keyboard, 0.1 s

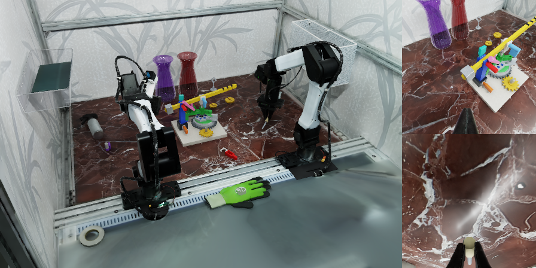R 290 804 1200, -5 100 -4, 88 2 -48, 12. L -172 642 1054, 29 47 84, 95 0 -33, 0. Camera 861, 0 60 80, 100 0 0

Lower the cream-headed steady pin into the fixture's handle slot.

R> a11 r5 w2 i3 q3 l1 x12
